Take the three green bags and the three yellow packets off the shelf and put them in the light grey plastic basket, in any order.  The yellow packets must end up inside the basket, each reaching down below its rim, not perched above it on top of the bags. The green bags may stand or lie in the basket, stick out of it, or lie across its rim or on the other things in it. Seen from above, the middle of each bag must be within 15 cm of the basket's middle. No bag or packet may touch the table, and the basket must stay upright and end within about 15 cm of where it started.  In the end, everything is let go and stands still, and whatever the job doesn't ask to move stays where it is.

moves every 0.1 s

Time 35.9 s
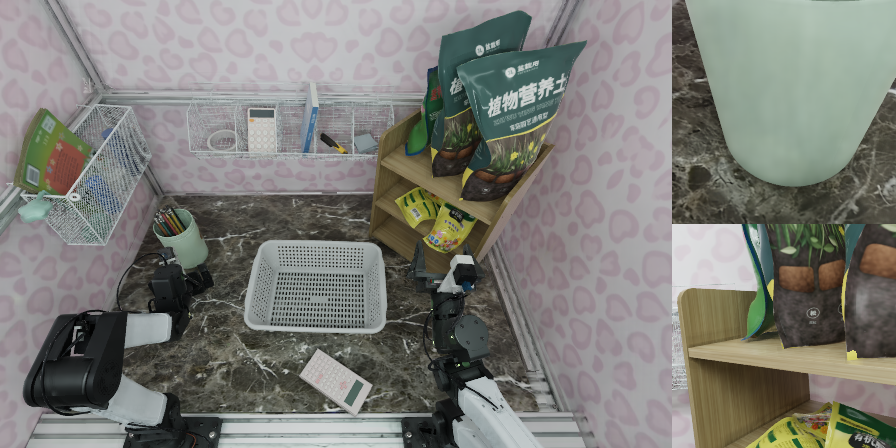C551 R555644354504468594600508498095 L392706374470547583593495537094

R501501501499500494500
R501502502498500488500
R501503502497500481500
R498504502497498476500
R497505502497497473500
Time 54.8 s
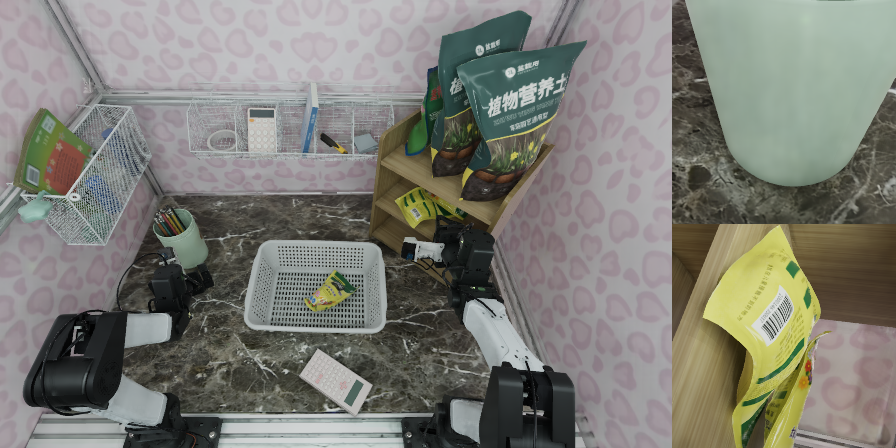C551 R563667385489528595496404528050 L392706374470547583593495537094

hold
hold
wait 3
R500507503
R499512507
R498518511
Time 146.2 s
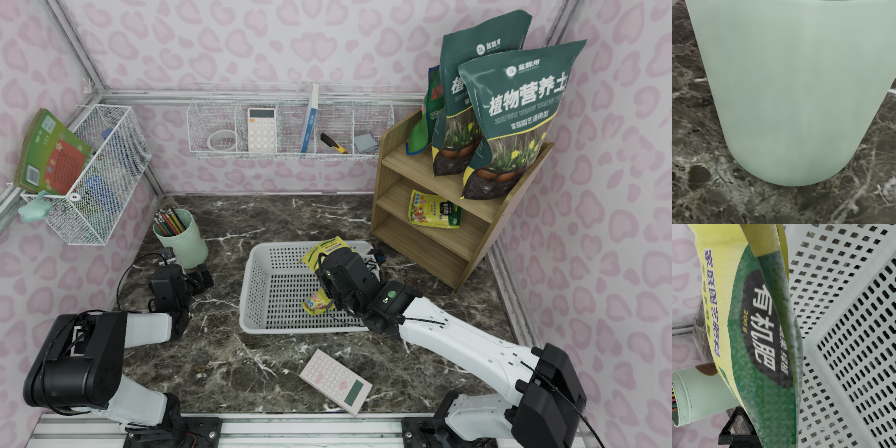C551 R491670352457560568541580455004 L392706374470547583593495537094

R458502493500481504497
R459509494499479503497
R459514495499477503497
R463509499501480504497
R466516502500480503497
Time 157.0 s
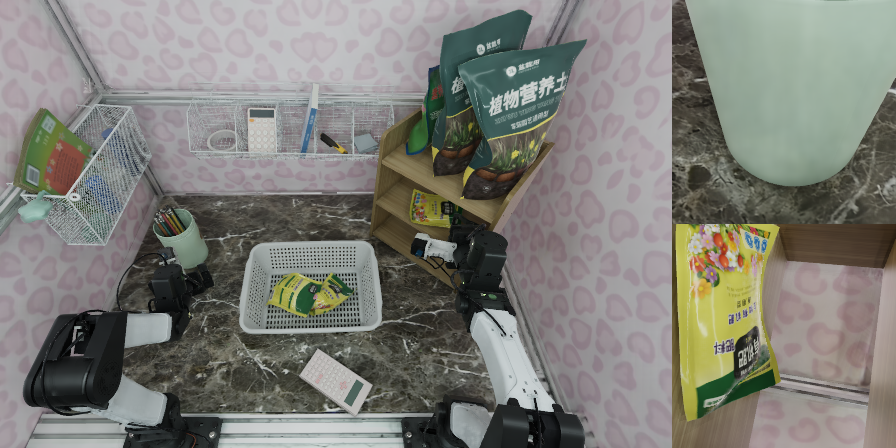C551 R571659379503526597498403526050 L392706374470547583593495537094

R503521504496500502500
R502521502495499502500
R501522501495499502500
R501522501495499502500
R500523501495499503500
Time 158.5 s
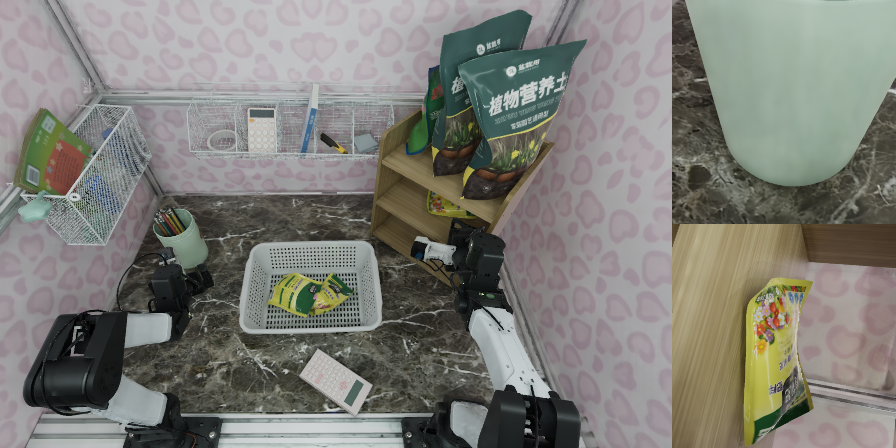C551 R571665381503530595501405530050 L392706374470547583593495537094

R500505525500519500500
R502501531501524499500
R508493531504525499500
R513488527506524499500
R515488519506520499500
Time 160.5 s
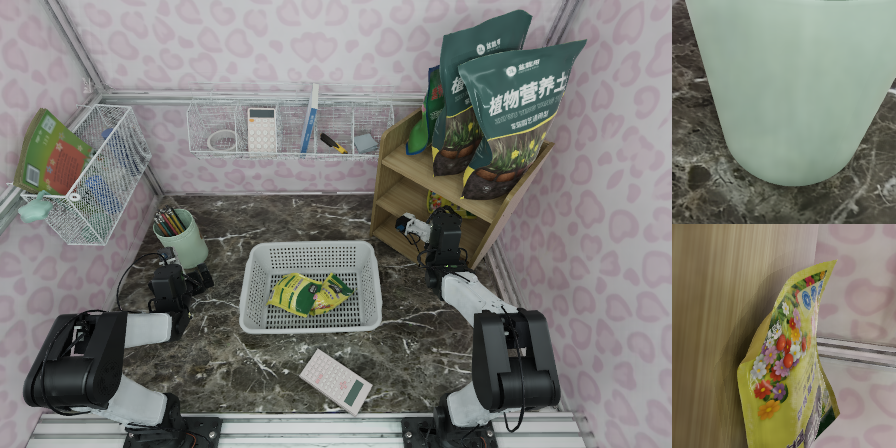C551 R572672397531528591509404527050 L392706374470547583593495537094

R502503501
R502503499
R502503499
R502503499
R502503499
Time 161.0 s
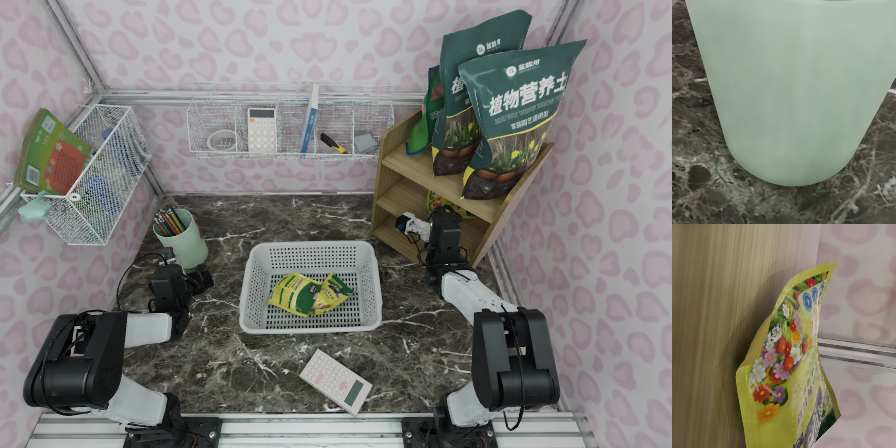C551 R572672398531529591509404528050 L392706374470547583593495537094

R502503499
R501503499
R501502499
R501502499
R501502499
R501503499
R502502503
R504503507
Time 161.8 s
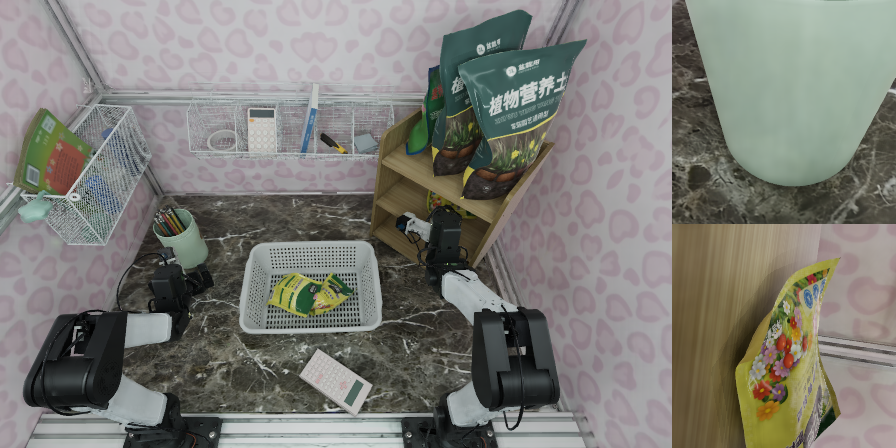C551 R572672398532529590508404528050 L392706374470547583593495537094

R506503510
R505503512
R503503512
R502503513500497500500
R501503513500496501500
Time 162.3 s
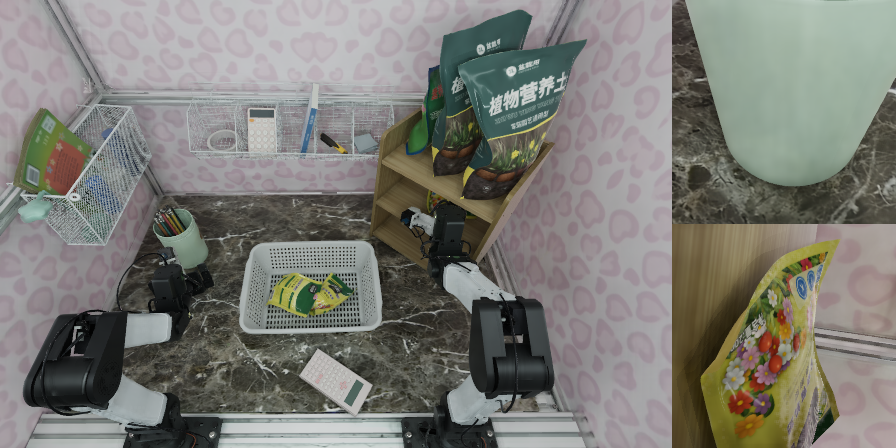C551 R577672402535529589508404528050 L392706374470547583593495537094

R500503514500495501500
R499504514500495501500
R498504515500495501500
R496504511500495501500
R494504507500495501500
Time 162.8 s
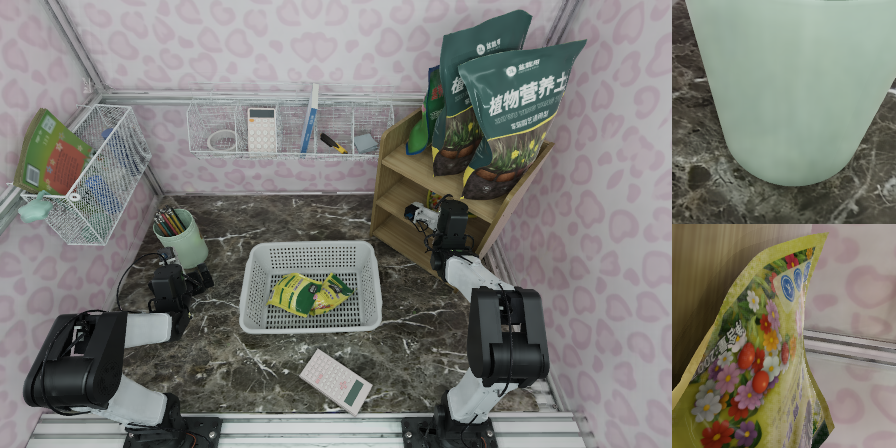C551 R579672406534529589508404528050 L392706374470547583593495537094

R493504503499496501460
R492504503499496501460
R493501503501496501470
R493501503501496502487
R493501503501496501488
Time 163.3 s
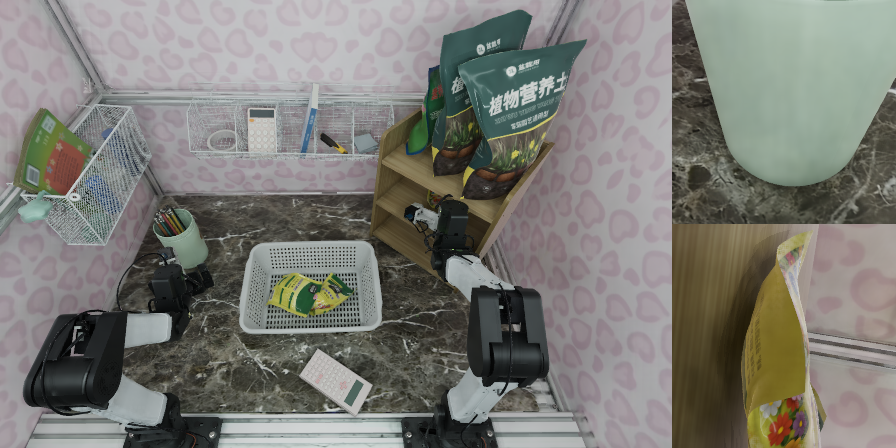C551 R579673406533530589508405529014 L392706374470547583593495537094

R493501503501497501488
R493496499
R493491496
R492486493
R491481491
R491481491
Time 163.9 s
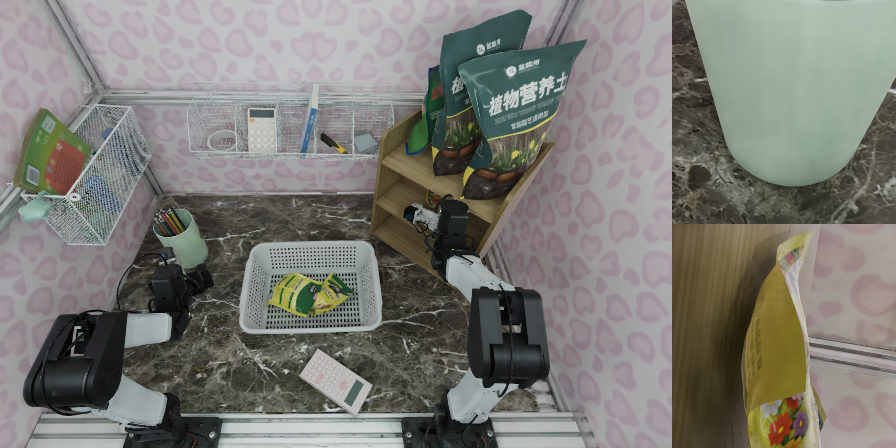C551 R578673406532531590507405530014 L392706374470547583593495537094

R493482493
R495483495
R497482496
R497482496
R497482496
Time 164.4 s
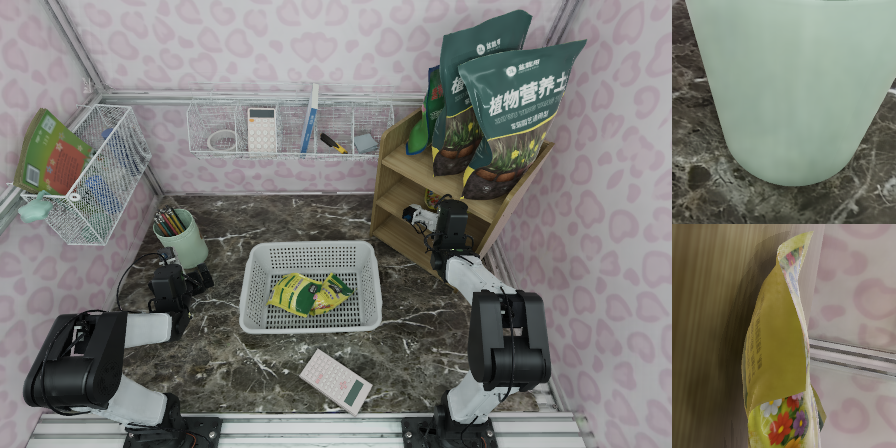C551 R577672405531532589507405532014 L392706374470547583593495537094

R497483496503500501490
R499484499504500501490
R501484501505501501490
R502485502505501501490
R502485503505501500490
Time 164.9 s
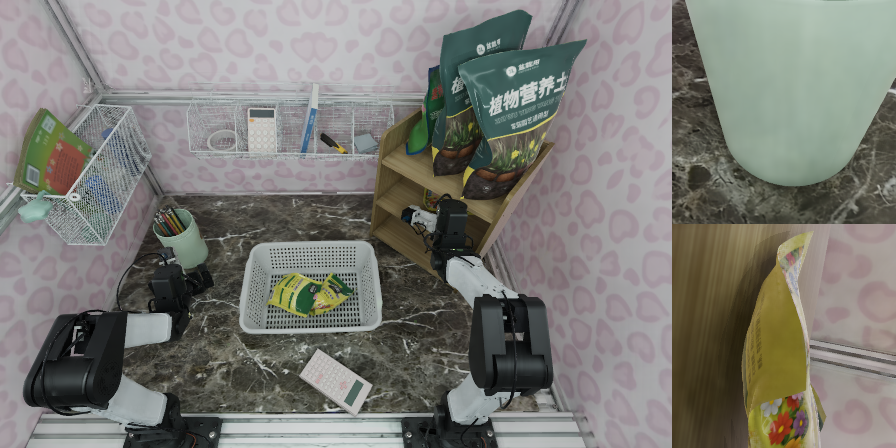C551 R576672404530534589508406534014 L392706374470547583593495537094

R501486503505501500490
R501486502505501500490
R501488502505500500490
R501489502504500500490
R501492502504500500490
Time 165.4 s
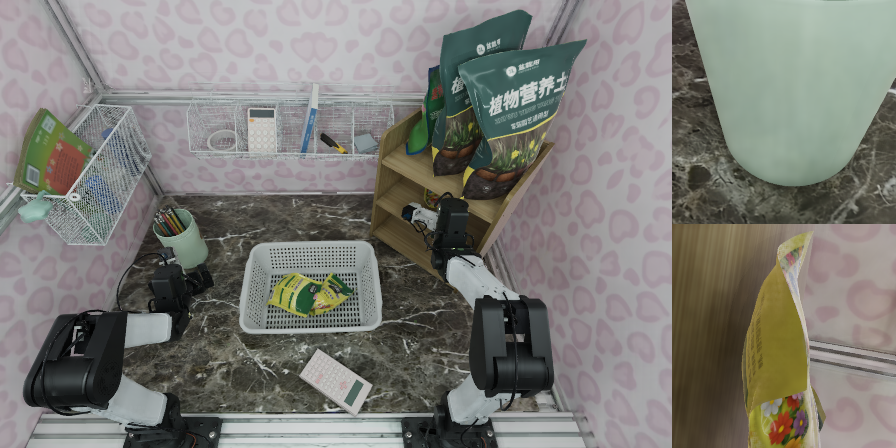C551 R576669404530532590508405531014 L392706374470547583593495537094

R501495502
R501498501
hold
R501502500
R501503499
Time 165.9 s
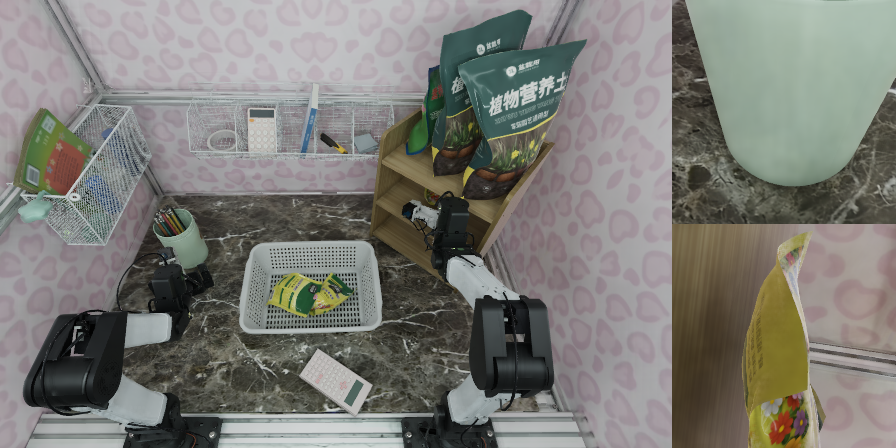C551 R576668405530529591508404528014 L392706374470547583593495537094

R501503499
R501503499
R500503499
R500503499
R500503499
R500503499
R494504489499499500490
R489505480500497499490
R484506472501496499490
R482503473501495499490
R483501479502495499490
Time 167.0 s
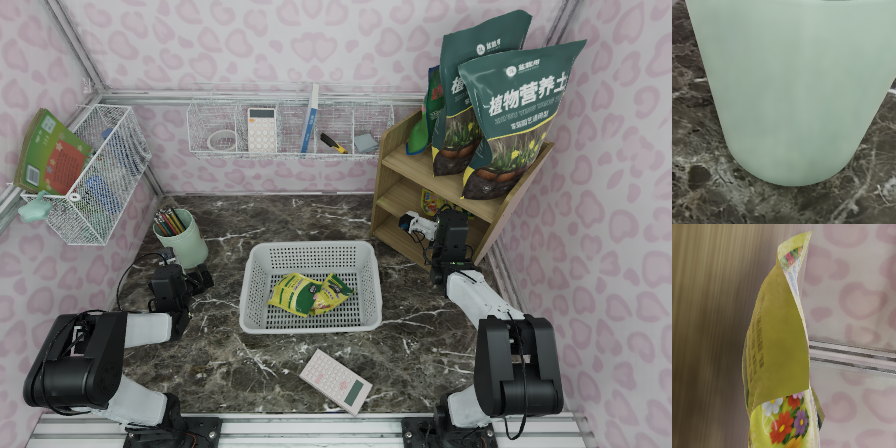C551 R572669396528529592507404528014 L392706374470547583593495537094

R487501485502496499490
R489503487501497499490
R490506489
R491505490
R492504491500498499490
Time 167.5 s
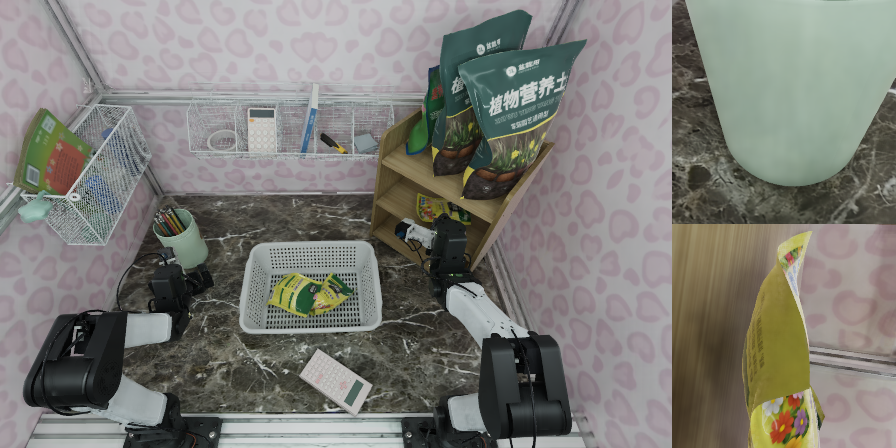C551 R569668391525527593506404526013 L392706374470547583593495537094

R493504492
R493505491500498499490
R493506492
R495506494
R497505497
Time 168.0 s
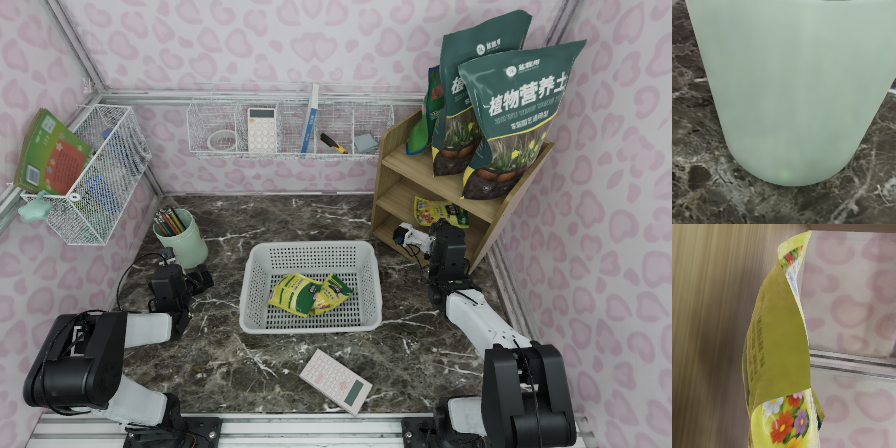C551 R567668389523526594506403525013 L392706374470547583593495537094

R498504499
R498504499
R498505499
R498505499
R498504499
R499503499
hold
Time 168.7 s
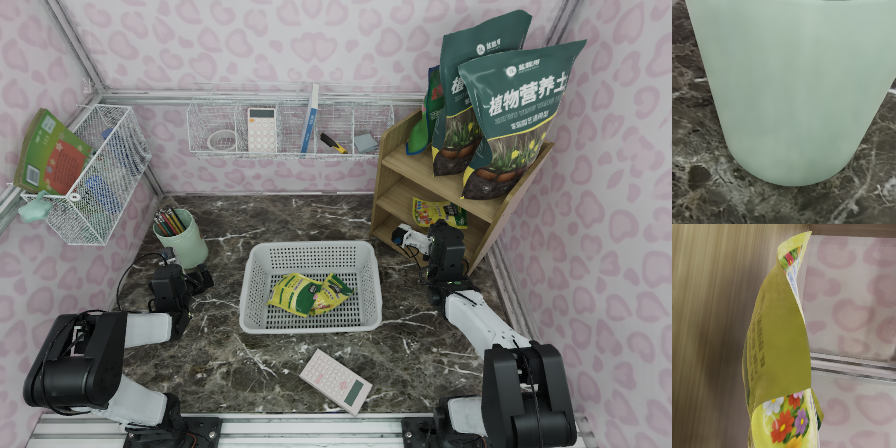C551 R566669388522526594506404526013 L392706374470547583593495537094

R501502500
hold
hold
hold
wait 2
R494500489499498500490
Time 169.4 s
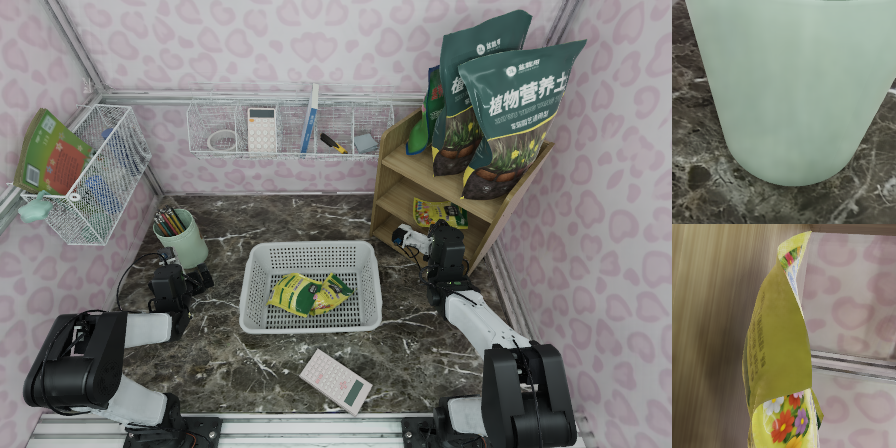C551 R567669388523526594505404526013 L392706374470547583593495537094

R489499479499497500490
R481496468499495501490
R477493464499495501490
R475496463497496502490
R484503474496498502490
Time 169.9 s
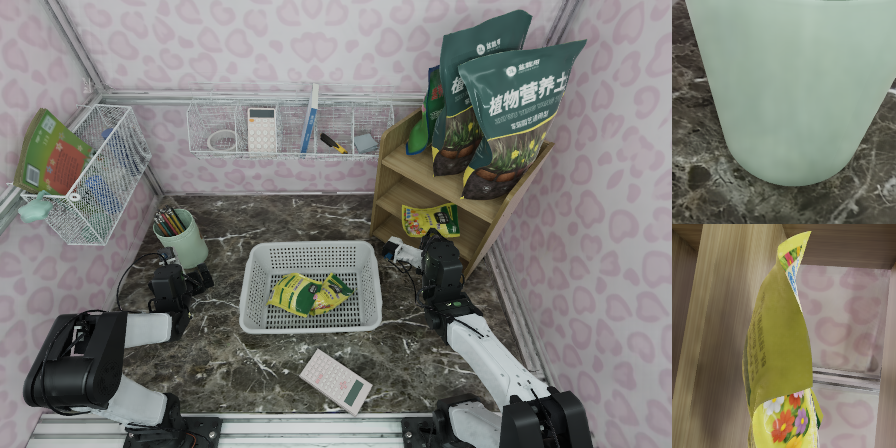C551 R557664377515523596503403522013 L392706374470547583593495537094

R484509475493500504490
R482511474492501505490
R474510468491499506490
R483508475493500505490
R485509477492502505490
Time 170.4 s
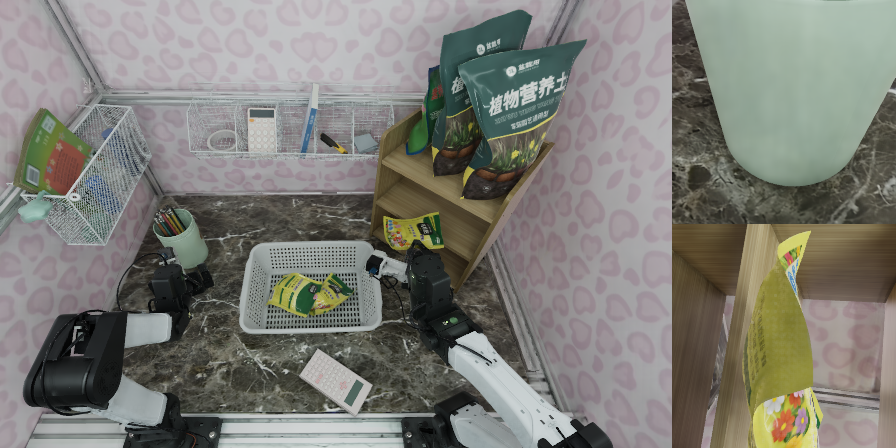C551 R546663367508527596507404526013 L392706374470547583593495537094

R481511478491503505490
R473509475491501505490
R469503479491501507490
R470499485492503508490
R480499492494504506490
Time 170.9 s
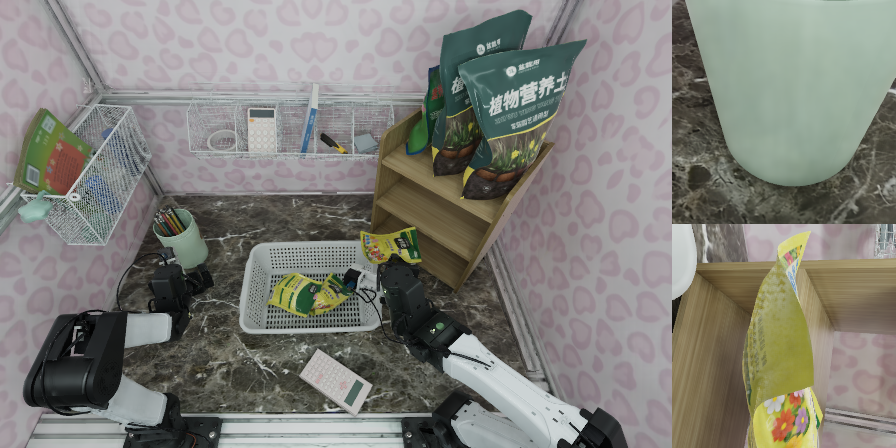C551 R531665359500535594511407535013 L392706374470547583593495537094

R478506496492504505490
R476510498491504504490
R475506499492503504490
R472506499492502505490
R471507498492503506490
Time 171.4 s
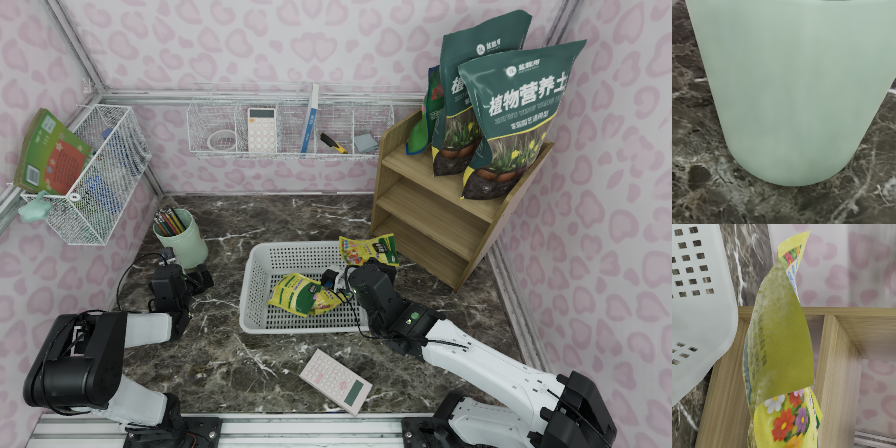C551 R519668358497543590515411543013 L392706374470547583593495537094

R465509498491502506490
R474508498493502504490
R479515497492503504490
R480522496491503504490
R473529496490502504490
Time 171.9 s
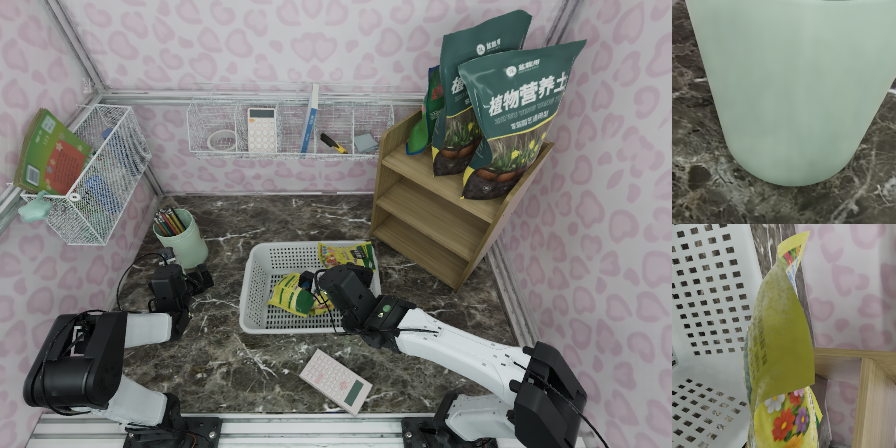C551 R506673357492550586520416550013 L392706374470547583593495537094

R480523496492501503490
R488527497492501504490
R493527499492502505490
R494533499492502504490
R496538498491501502490
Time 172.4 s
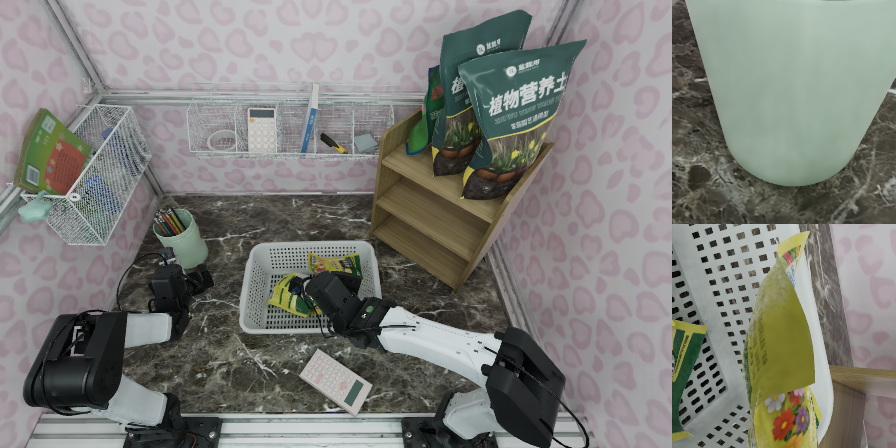C551 R500682356490556583524421556013 L392706374470547583593495537094

R499534498492501501490
R500527499494501501490
R501522500496502501490
R502521500497502501490
R503520500497502500490
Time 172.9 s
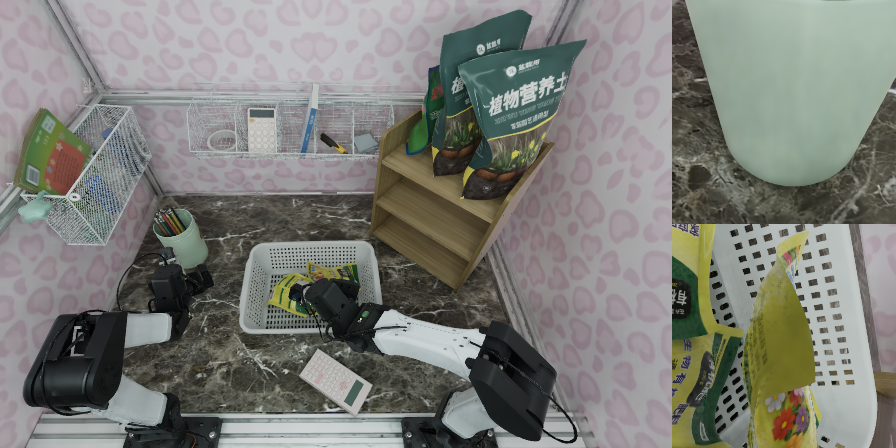C551 R499689355488558581525423559013 L392706374470547583593495537094

R504519501497502499490
R503518501496502499490
R504519501496502499490
R504517500496501499490
R505515499496501498531
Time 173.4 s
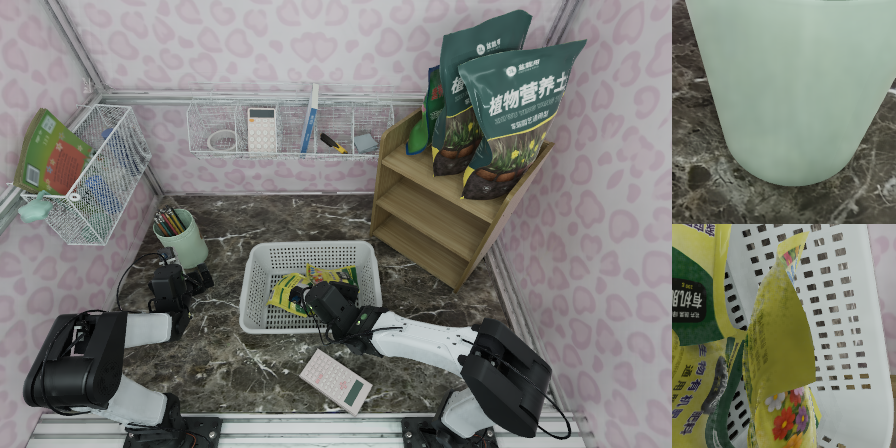C551 R499692355487558580526424559016 L392706374470547583593495537094

R505512499497502498531
R505511500497502498523
R507513499496502497500
R509515498495502496500
R508515497495501495500
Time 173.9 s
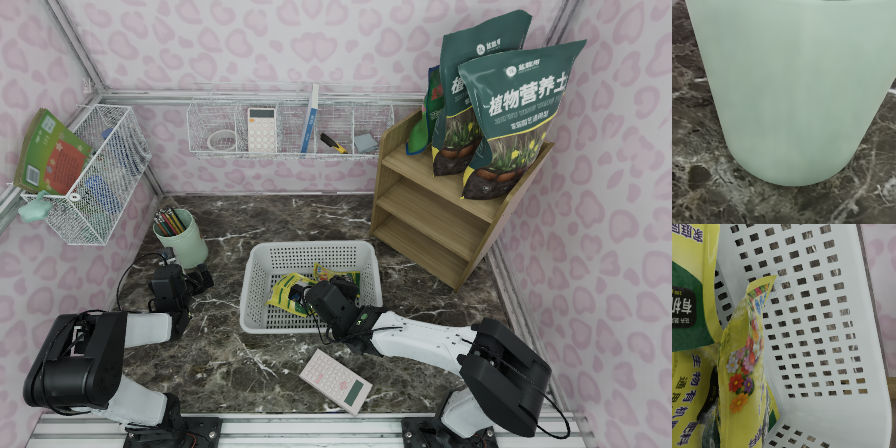C551 R499692356487557581528424558042 L392706374470547583593495537094

R507514496495501495500
R504510496496500496500
R503506498498500498500
R501502499
hold
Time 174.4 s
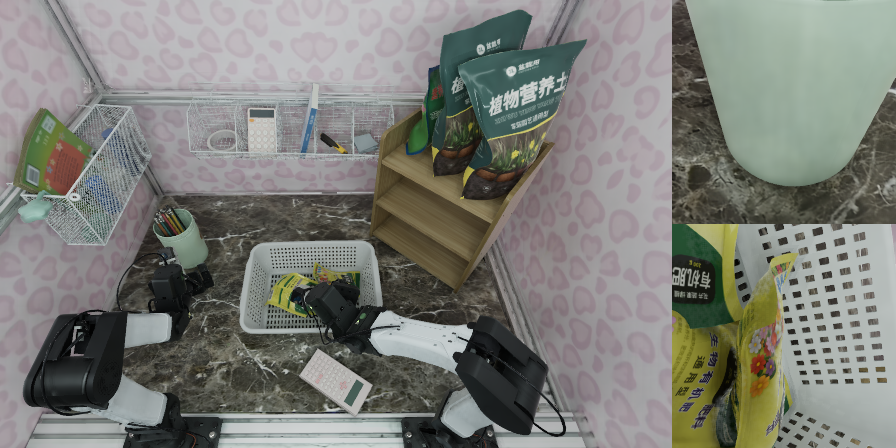C551 R500695355490560579526425561042 L392706374470547583593495537094

hold
R500490492
R501480485
R507462485504503504500
R510444488510506509500
R517433500516511513500
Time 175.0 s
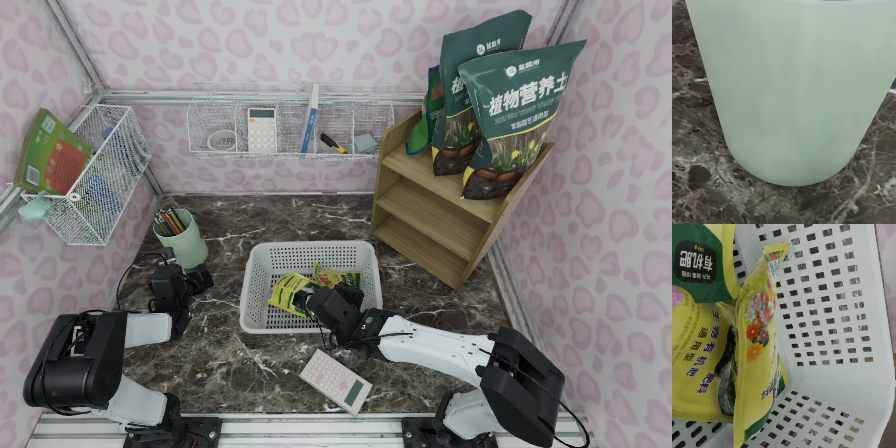C551 R503688351490559580529425559042 L392706374470547583593495537094

R521433508519514515500
R525435514520516515500
R528435517520517516500
R530431520521518518508
R531428520522518519508
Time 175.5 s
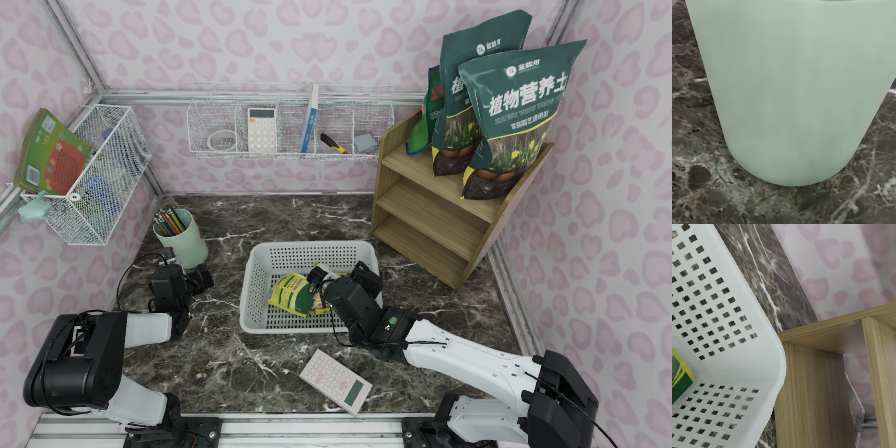C551 R512670355497541591549421537048 L392706374470547583593495537094

R531425519523517520513
R531422517524517520509
R533421516524517520513
R533420514524517519509
R534423511523516519512
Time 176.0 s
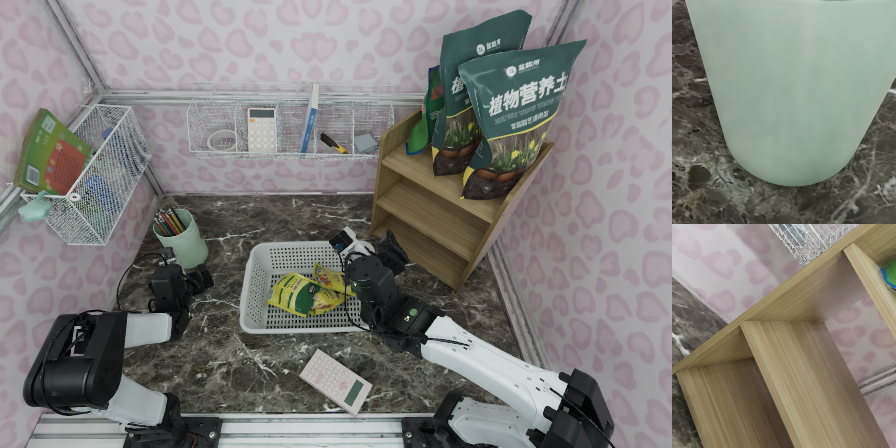C551 R523649362510520597568427508068 L392706374470547583593495537094

R535424509523516518508
R537425507523516518511
R538424505524516518507
R539425503524515518500
R538427501523515518500
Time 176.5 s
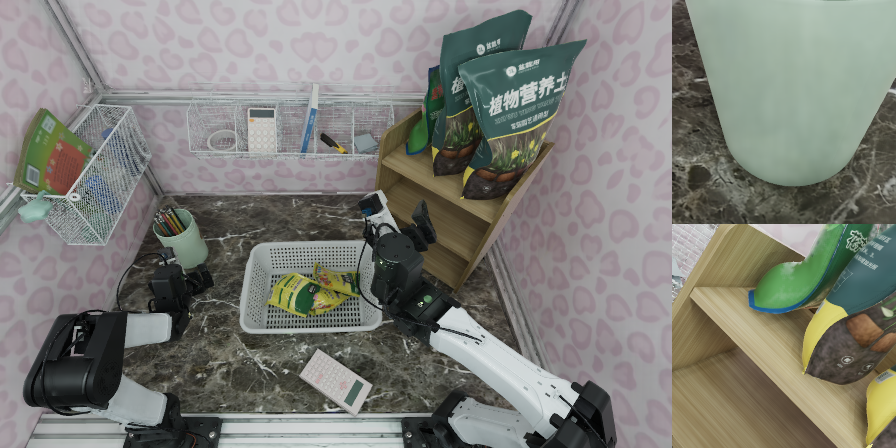C551 R536628367527501596579443478080 L392706374470547583593495537094

R539429500523515517500
R538431499523515517500
R538436499523515516500
R538437498523515516500
R535442496521513515500
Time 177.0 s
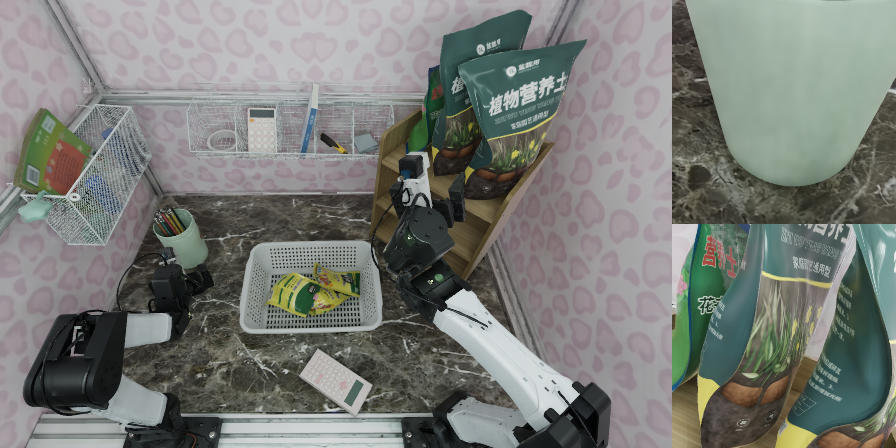C551 R550608370547485587581467451080 L392706374470547583593495537094

R532447495520512513500
R521462493514507509500
R512476493509504506500
R506485493505502503500
R503487494504501502500
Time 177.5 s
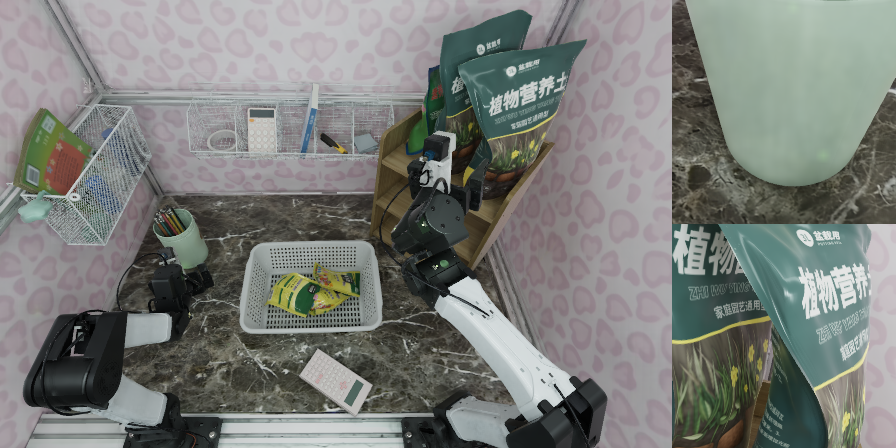C551 R556599370555480581578479441080 L392706374470547583593495537094

R503487495504501502500
R503488495504501502500
R502490495503500502500
R501494497
R500497498
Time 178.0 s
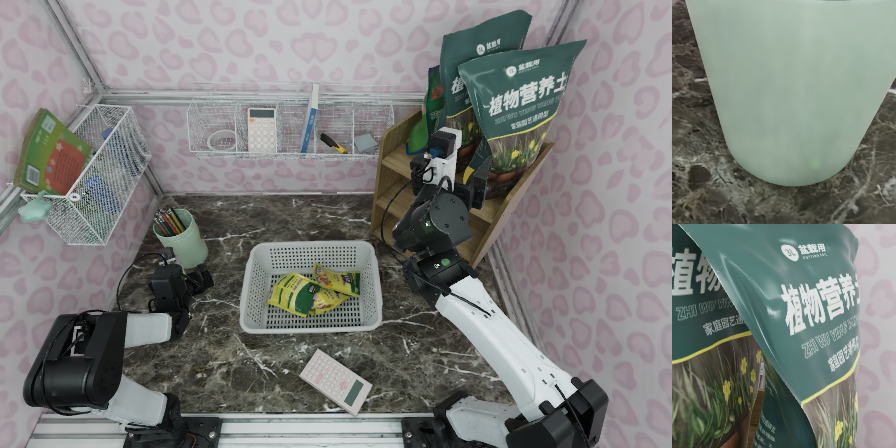C551 R557596369556478580578483440080 L392706374470547583593495537094

R500498499
hold
hold
hold
hold
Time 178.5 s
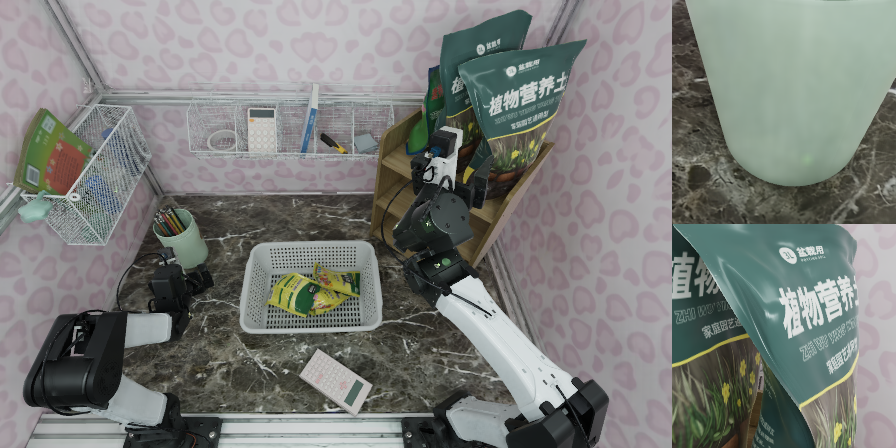C551 R557596369556478580578483440080 L392706374470547583593495537094

hold
hold
hold
hold
hold
R507501506502503499500
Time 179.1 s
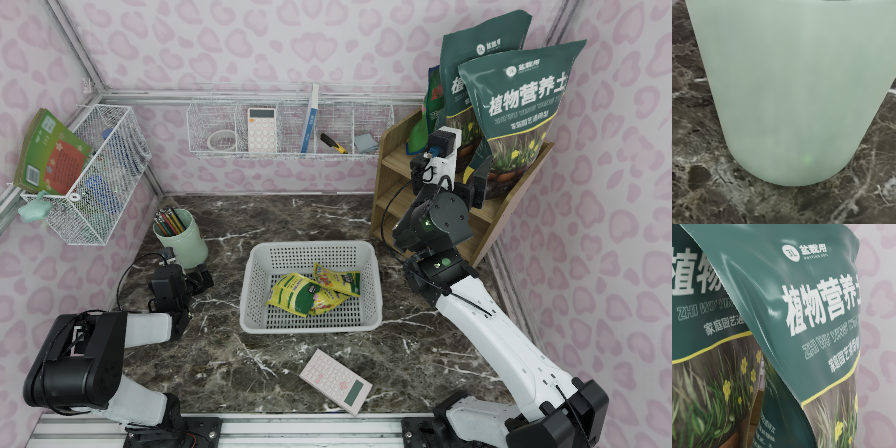C551 R557596369556479580578482440080 L392706374470547583593495537094

R515502514502505499500
R524503525503507499500
R527505534502508498500
R524504537503506498500
R522499535503502498500
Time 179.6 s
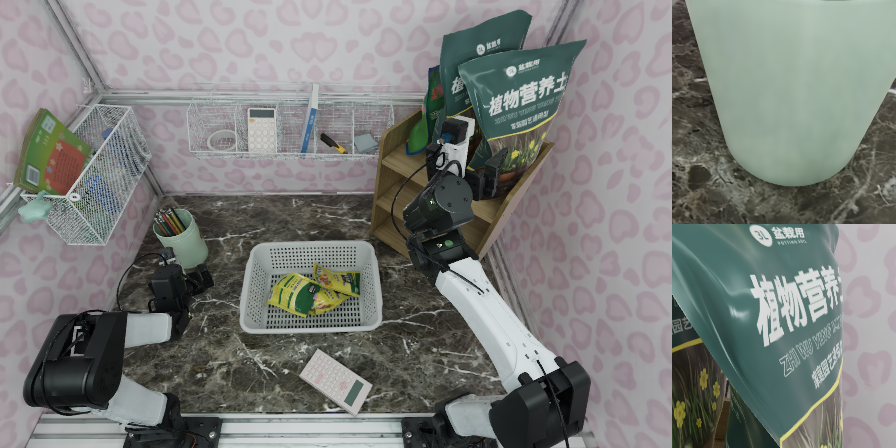C551 R567598378565477573570481431080 L392706374470547583593495537094

R520494531504499499500
R517491527504497500500
R512494524502497500500
R508500524500497500500
R507504522499497500500
